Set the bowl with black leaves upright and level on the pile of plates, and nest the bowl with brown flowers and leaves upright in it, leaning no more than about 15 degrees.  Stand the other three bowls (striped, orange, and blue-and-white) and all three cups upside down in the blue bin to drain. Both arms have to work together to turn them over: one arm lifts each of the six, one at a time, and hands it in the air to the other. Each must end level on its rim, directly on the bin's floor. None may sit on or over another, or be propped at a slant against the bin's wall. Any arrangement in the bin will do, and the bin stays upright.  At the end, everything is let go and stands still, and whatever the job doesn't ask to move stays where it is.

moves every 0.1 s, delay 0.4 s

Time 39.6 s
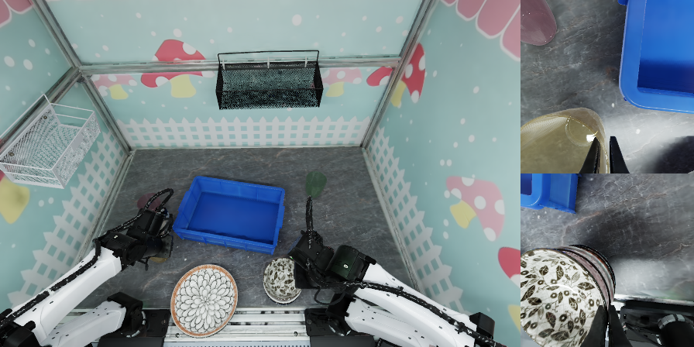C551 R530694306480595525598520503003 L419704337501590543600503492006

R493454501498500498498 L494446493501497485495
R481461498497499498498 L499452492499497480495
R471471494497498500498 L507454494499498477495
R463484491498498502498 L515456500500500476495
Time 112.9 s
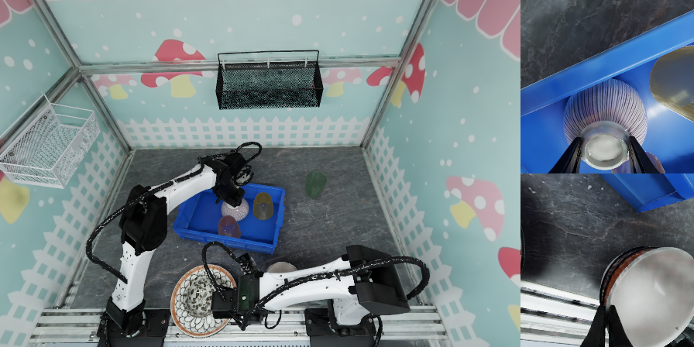C551 R504704300510591540587473541004 L473707382512597519582501443041

L498503498
L499503498
L498503498
L498503498
L499503498
L498503498499500501514
L498503498499500501510
L498502498499500500507
L499499498
L498499499
L498499499
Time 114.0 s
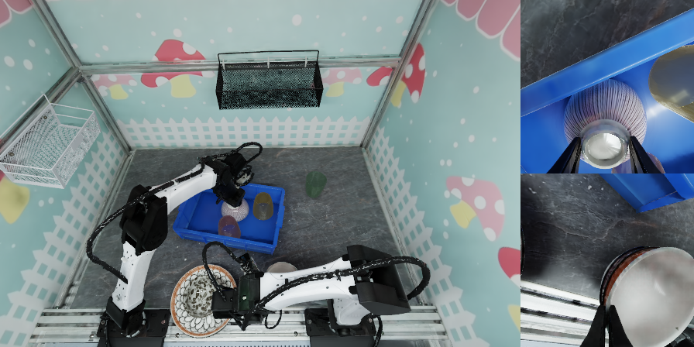C551 R504704300510591540587473541004 L474707382511598518582501443047

L498499499
R501495500500500502497 L499488499502500499500
R501491500500500505497 L499477500505500497500
R502483500500500510497 L500462500507499493500
R503478500500500514497 L501446501510498489500
R504472500501500517497 L503439503510494483500
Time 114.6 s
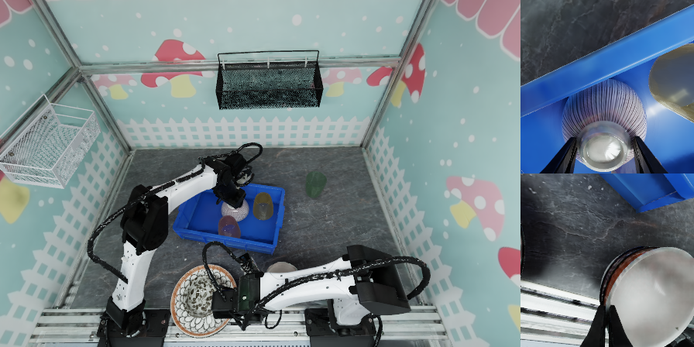C551 R504704300509591540587473541004 L474708381512598518582501442050

R504469500501500519497 L505441502509491478500
R504467501501500521497 L504452501506488475500
R503466501501500522497 L503461501504486473500
R501466505499501522497 L504465502503486472500
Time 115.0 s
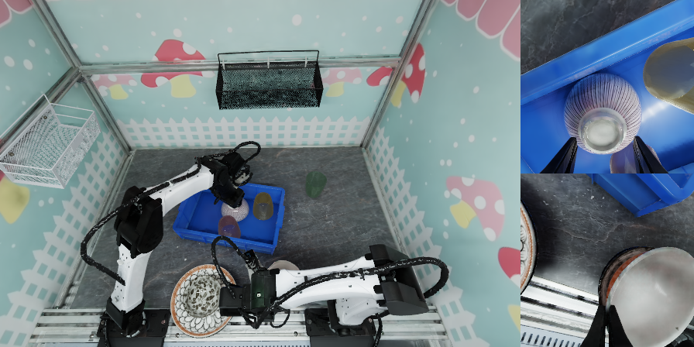C551 R504698300498592540590484541004 L473702380515597520582499442050

R498466509498502523497 L507464503503486470500
R495468516496503523497 L509461505503486469514
R491468519494502523497 L510459505502487468514
R484468523492501524497 L510458505502488468508
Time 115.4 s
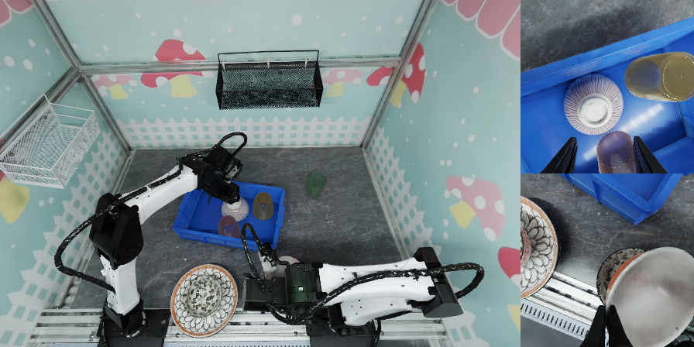C551 R508687300478589540591504541004 L472692377531592525586484451050

R477465525491499526497 L510458504502489467500
R471461528491498528497 L509457503501490467500
R466456531492496531497 L509456503501490467500
R463454535492495532497 L509454503501491467500
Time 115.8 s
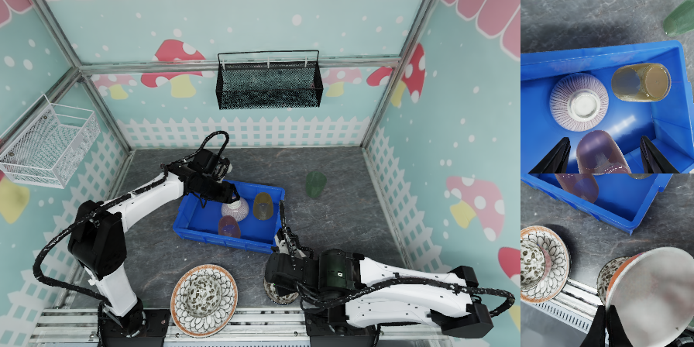C551 R512679306465585539592523531004 L472689375548583527586463464064

R462454539493495532497 L508453502501492467500
R462454542495494533497 L508452502502494467500
R463452544498494534497 L507451502502495467500
R467457533502493528497 L507455504504497474500
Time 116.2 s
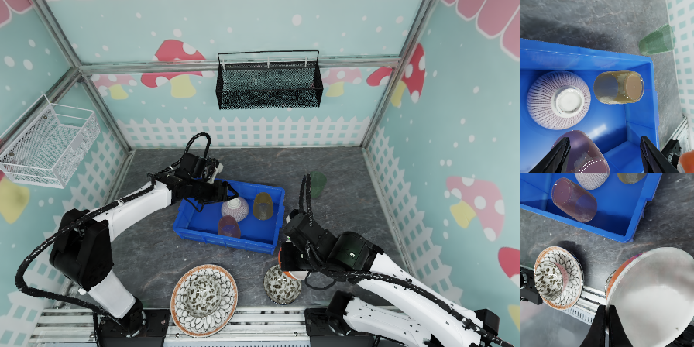C551 R514674315455584532589542515004 L472685372564571530577440477064

R468454535505493529497 L506454503504498474500
R470454539505494530497 L505453502504498473500
R474458537505495526497 L503458501504499477500
R475458541506496527497 L503456500504499477500
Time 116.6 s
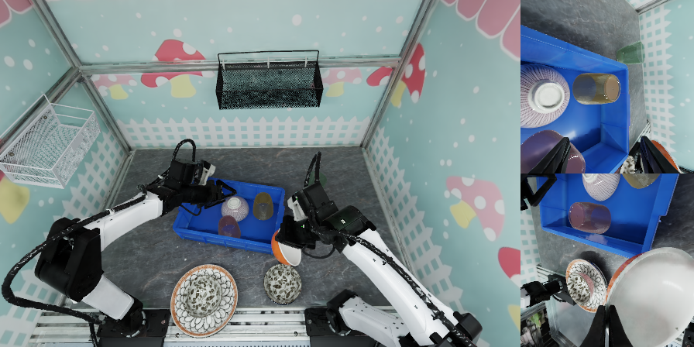C551 R509669328440577522579562498004 L472680370578553532559420490064

R475455543507496529497 L503453500504500477500
R477457539507496527497 L502456499505500480500
R478456544508497528497 L501456499504501479500
R478455544509497528497 L502456497504501478500
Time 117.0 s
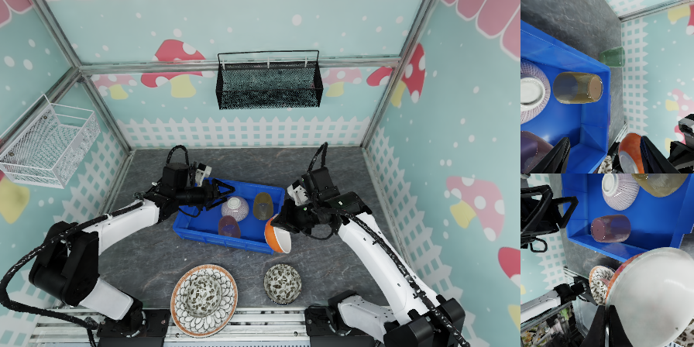C551 R506666335430569520569572494004 L473677370585542533546411495064

R480456540510496526497 L501459497505501481500
R481456538511496525497 L502459497505502482500
R482456534511495523497 L503459499506502484500
R484457531512495522497 L503462499506502485500
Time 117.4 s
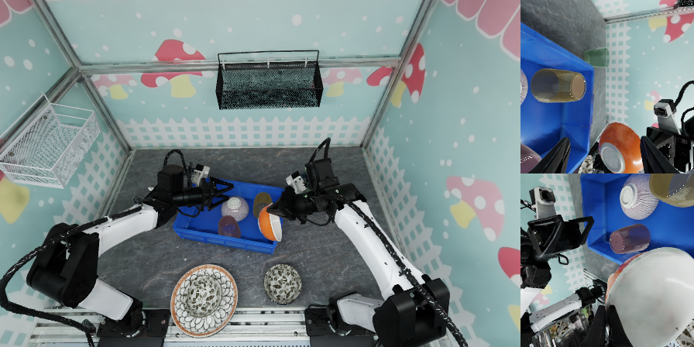C551 R504663345420557520556582488004 L474673369590529533531405500064

R486460528511495519497 L502468498506502487500
R487461523512495517497 L502473498505501489500
R488463519512494516497 L504477499505502492500
R489465517512494514497 L507480500505502493500
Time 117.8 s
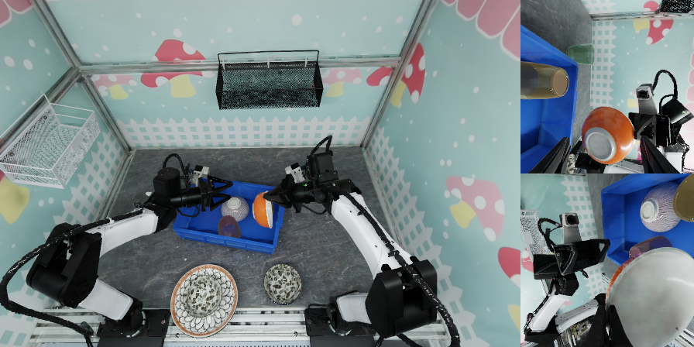C551 R501659355413545523542589485004 L475668368593518532518402503064

R490467516512494513497 L509482501506503495500
R491469515511494512497 L511484502506503495500
R491469515512494512497 L512483501506504495500
R492469513512494511497 L511479501507504495500
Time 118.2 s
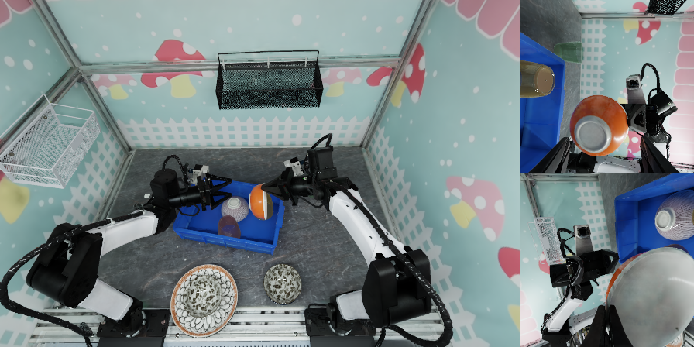C551 R499656361410535525533593485004 L475665367594511532510401504064

R492470510512494510497 L508476502508503495500
R493471507512494509497 L506474503509502495500
R493472505512494508497 L505475503509501496500
R494474505511494507497 L505476503509501496500
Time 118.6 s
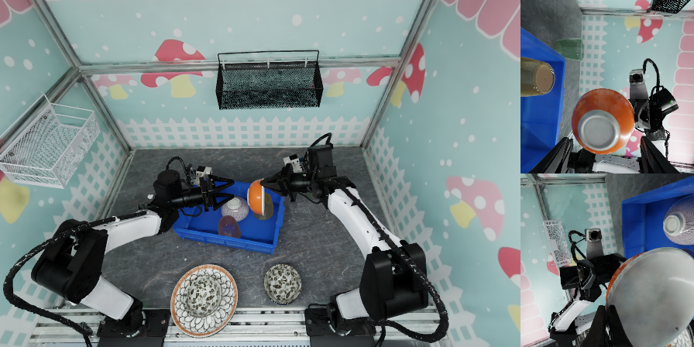C551 R499655364409532525528595485004 L477667367595511529510401507064

R494476504511494507497 L505476503508501496500
R494475504511494507497 L504476504508501496500
R495476504511495506497 L503479503508501496500
R496478504510496505497 L502487502505501497500
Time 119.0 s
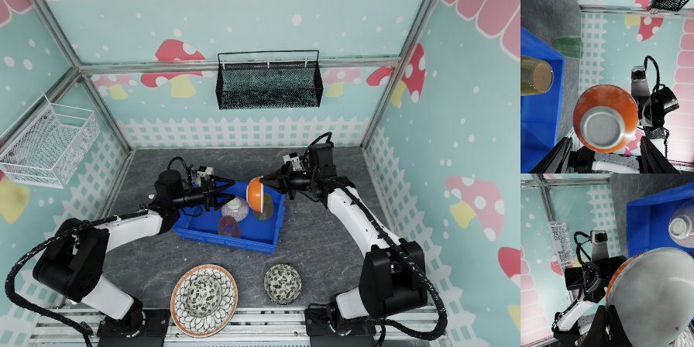C551 R498654365408530526527595485004 L478667367595511529509401506064

R497483503509497504497 L501495500
R498490503506498502497
R499496502504500501497
R500499502
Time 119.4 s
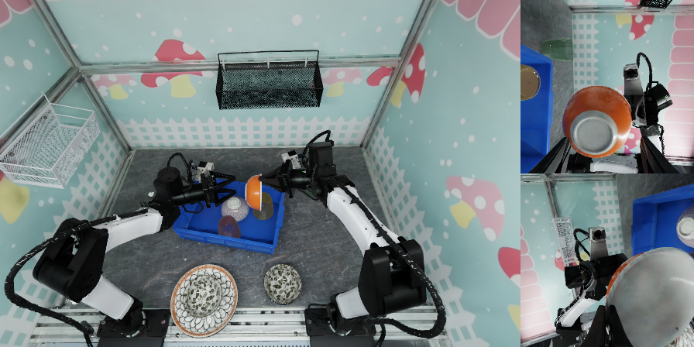C551 R497651365406526524524597489004 L479661368596506529506400500064

hold
R500503500
R501504500
R501504500
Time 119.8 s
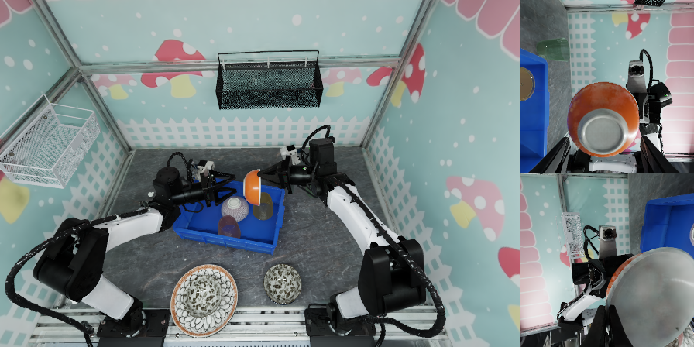C551 R497647366405521523521598496004 L479660368596505528505400499064

R501504500
R501504500
R501504500
R501504500
R501502500
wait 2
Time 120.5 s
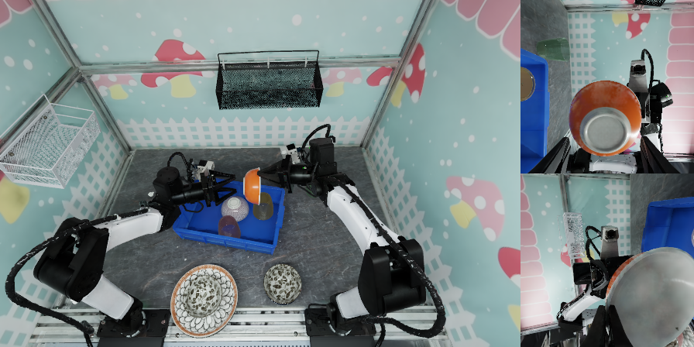C551 R497647366405520523520598497004 L479661368596505528505400499064

hold
hold
hold
L504502499500501500500
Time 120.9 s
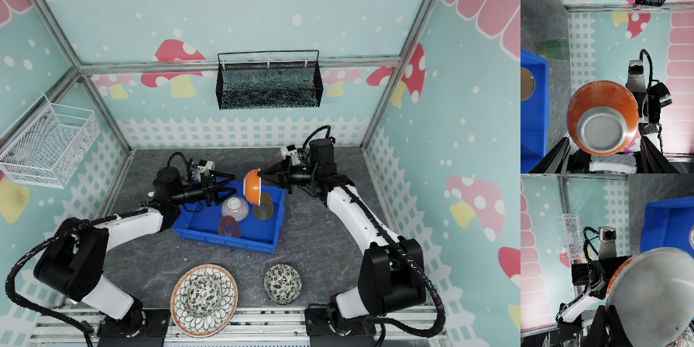C551 R497648366405521524521598496004 L479661368596505528505400499064

L507503499500503500500
L509503498500504500500
L509502498501504500500
L509500497501504500500
L509500497502504499500
L508500497502504499500
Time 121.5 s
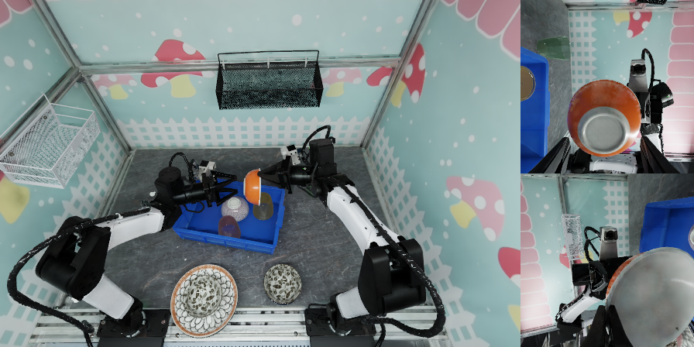C551 R497648366405521524521598496004 L480662368596505527506400500064

L504500498502503499500
L502497498
L500495499
L500495499
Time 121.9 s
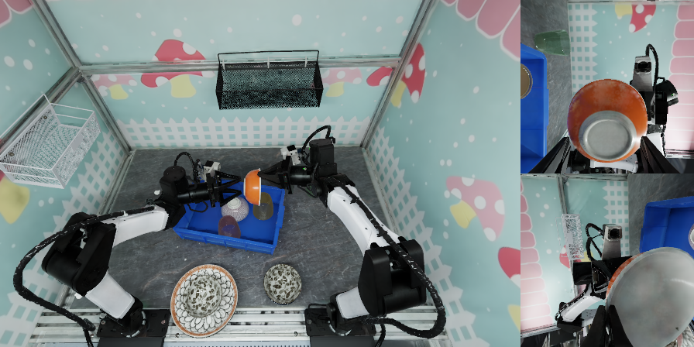C551 R497648366405521524521598496004 L483663367597506523506400500064

L500496499
L500496499
L500497499
L500498499
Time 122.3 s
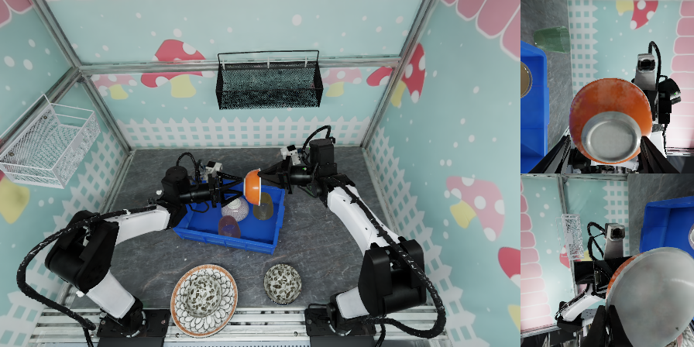C551 R497648366405521524521598496004 L484663367598506521506400500064

hold
hold
hold
hold
